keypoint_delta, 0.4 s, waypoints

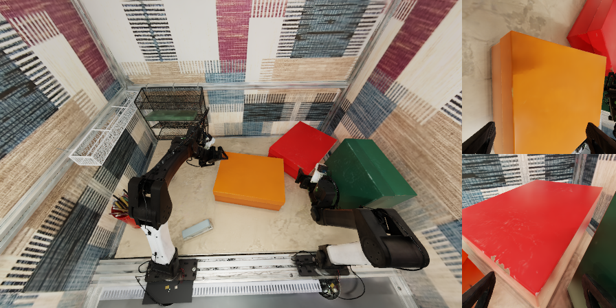R 390 680 426, 18 22 96, 98 7 -20, 93. L -66 628 469, 64 73 22, 76 -64 -12, 93. Camera 796, -1 78 63, 100 1 0

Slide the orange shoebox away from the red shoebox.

L504502499502496496505499494
